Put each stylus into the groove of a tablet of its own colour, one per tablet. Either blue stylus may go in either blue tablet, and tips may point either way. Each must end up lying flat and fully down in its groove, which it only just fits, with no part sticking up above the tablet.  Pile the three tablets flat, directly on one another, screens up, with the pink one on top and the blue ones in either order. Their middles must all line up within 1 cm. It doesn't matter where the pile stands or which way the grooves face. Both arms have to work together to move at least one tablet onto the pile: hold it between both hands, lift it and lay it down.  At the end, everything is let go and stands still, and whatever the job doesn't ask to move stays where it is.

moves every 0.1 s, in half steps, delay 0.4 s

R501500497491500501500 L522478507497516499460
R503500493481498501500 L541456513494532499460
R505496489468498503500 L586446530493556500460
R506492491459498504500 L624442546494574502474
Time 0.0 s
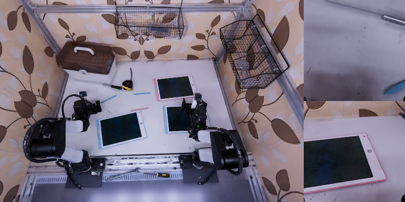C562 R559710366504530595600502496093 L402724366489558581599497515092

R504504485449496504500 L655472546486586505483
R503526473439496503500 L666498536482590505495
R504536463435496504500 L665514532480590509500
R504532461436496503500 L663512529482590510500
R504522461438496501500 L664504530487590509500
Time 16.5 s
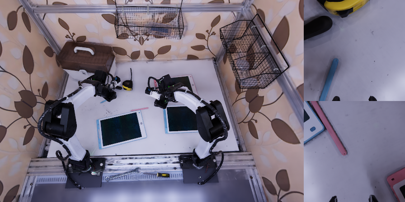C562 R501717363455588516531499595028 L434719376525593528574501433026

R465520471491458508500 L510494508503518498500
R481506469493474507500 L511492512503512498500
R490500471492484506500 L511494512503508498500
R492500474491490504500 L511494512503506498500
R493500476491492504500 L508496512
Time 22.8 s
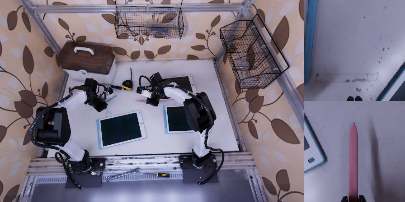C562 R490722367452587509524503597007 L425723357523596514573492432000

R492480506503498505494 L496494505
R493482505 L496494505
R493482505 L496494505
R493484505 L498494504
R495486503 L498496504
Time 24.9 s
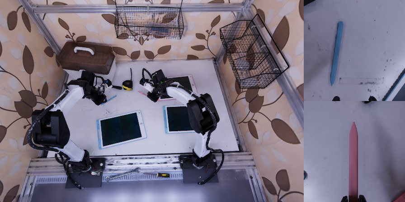C562 R493716376454584528556503583007 L425711366523594524572500431026

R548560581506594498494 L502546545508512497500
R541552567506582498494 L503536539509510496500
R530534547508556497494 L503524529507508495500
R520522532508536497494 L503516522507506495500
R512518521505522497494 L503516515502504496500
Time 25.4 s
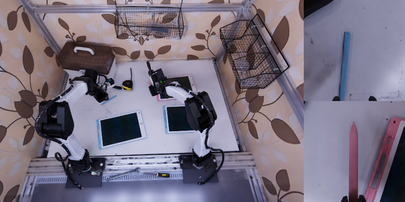C562 R501720390476584548591503541007 L425717372523595521567501426026

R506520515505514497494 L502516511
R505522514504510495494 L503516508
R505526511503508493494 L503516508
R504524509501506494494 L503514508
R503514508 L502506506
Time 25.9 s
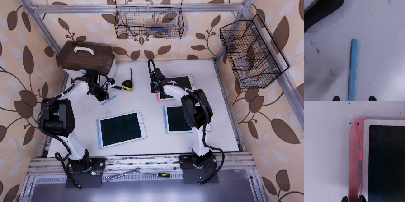C562 R506722395489583554599503516007 L425719375523594524565504424026

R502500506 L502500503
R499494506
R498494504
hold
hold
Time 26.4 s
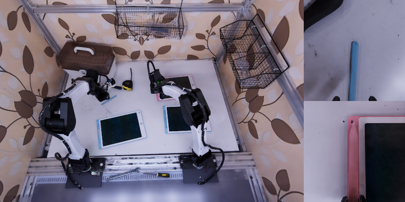C562 R507726397493583555599500512007 L425721376524594523564502423026

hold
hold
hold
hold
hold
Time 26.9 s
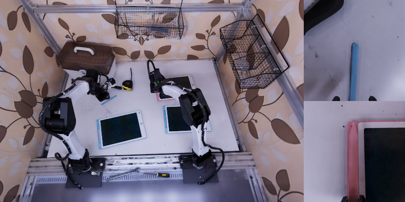C562 R506725398493583556599500511007 L426721376525594524564502423026

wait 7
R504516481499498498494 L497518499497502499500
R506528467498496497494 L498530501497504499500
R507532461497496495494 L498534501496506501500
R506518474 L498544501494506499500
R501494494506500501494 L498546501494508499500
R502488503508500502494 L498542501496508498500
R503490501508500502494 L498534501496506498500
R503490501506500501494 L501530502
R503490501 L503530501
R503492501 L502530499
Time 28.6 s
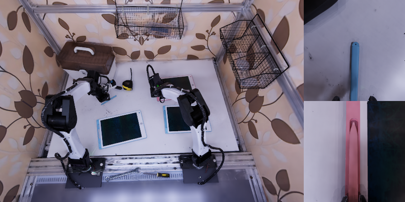C562 R507731392495585552599498513007 L425726377525595520562500422026

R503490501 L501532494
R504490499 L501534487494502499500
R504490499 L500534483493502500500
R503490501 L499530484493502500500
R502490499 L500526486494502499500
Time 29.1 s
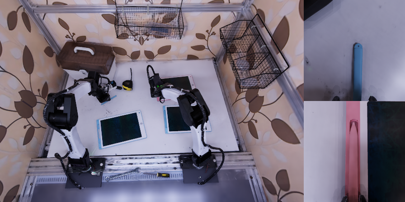C562 R507732393494585553599499513007 L425729378526594520561500421026

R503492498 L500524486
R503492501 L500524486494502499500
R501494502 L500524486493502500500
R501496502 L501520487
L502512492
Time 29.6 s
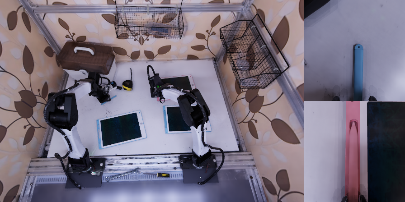C562 R507732392494584554599499513007 L425731378526595520561500421026

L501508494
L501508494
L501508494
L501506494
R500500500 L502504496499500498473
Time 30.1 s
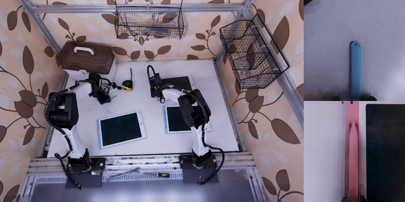C562 R507730392494584555599499513007 L425733377526595518560499420026

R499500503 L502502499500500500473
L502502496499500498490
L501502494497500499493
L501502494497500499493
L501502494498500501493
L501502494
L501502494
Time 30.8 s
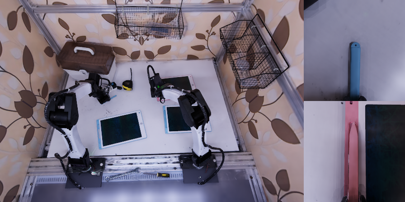C562 R507730393494583555599499513007 L425733377526594519560500420008

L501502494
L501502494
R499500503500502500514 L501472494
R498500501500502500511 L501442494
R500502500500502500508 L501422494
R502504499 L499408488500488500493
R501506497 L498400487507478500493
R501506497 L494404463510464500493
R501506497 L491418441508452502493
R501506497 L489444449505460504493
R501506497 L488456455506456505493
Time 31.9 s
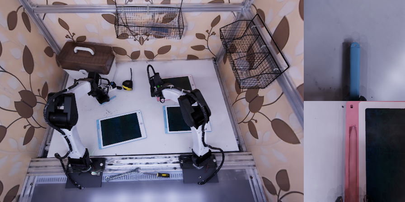C562 R507730393494583555599499513018 L425729375526595515561496421008

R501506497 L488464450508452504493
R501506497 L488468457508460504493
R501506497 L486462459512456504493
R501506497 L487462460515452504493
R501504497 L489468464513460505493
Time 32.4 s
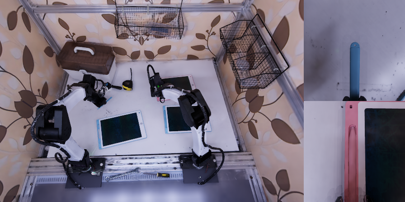C562 R507730393494583556599499512018 L423721362522595520577495437008

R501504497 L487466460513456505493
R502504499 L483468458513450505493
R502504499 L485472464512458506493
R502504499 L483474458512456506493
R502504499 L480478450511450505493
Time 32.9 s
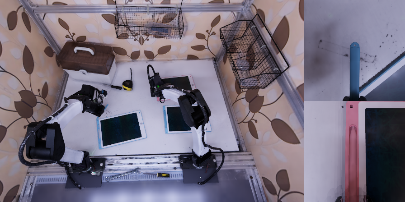C562 R507730393494583556599499512018 L422720349516596524590496457008

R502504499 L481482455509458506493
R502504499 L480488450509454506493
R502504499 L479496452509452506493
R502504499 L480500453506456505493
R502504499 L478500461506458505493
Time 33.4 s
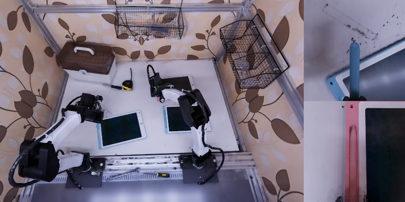C562 R507730393494583556599499512018 L421719337509596528598497479008

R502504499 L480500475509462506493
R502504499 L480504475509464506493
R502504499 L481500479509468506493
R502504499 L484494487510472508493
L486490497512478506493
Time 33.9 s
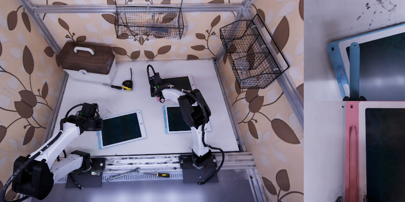C562 R507730393494583556599499512018 L420722326502596529600498500008

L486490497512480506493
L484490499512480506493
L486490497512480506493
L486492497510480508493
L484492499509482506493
